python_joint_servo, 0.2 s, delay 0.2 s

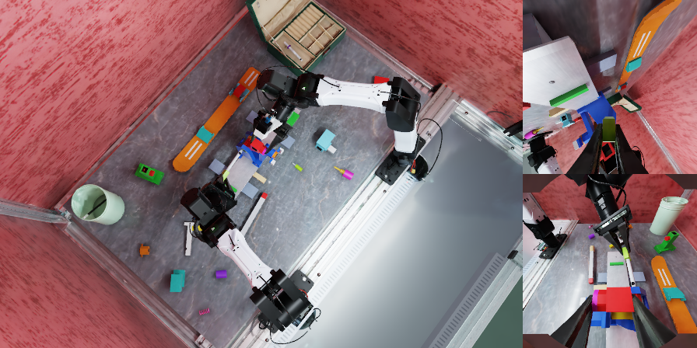R joints 24 111 90 -38 -56 -53, 356 4 185, -7 87 -49, 100 6 -2, 47. L joints -7 93 59 -17 37 -105, 384 152 130, 43 -66 -62, 86 9 50, 14. Camera 149 255 1323, 13 -16 -98, -77 -64 0
right.servo_j([0.415, 1.932, 1.571, -0.668, -0.983, -0.920])
right.gripper.move(0.047)
left.servo_j([-0.118, 1.617, 1.026, -0.293, 0.648, -1.831])
left.gripper.move(0.014)

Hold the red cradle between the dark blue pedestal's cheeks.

right.gripper.move(0.002)
left.servo_j([-0.128, 1.601, 1.034, -0.316, 0.675, -1.832])
left.gripper.move(0.000)
